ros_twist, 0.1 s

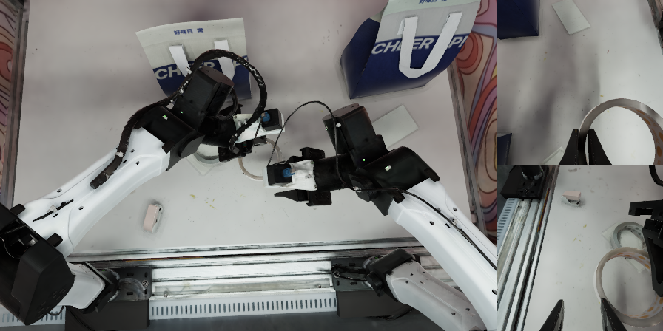R 195 -86 156, -5 73 -68, 100 5 -2, 36. L 294 -54 129, 1 -71 -70, -100 -3 2, 11. Camera 128 -26 773, 17 0 -99, -4 -100 -1

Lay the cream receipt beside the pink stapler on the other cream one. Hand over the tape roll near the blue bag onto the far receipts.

right_twist: {linear: {x: 0.004, y: 0.030, z: -0.022}, angular: {x: -0.01, y: 0.05, z: 0.01}}
right_gripper: {position: 0.037}
left_twist: {linear: {x: 0.000, y: 0.000, z: 0.000}, angular: {x: 0.00, y: 0.00, z: 0.00}}
left_gripper: {position: 0.000}
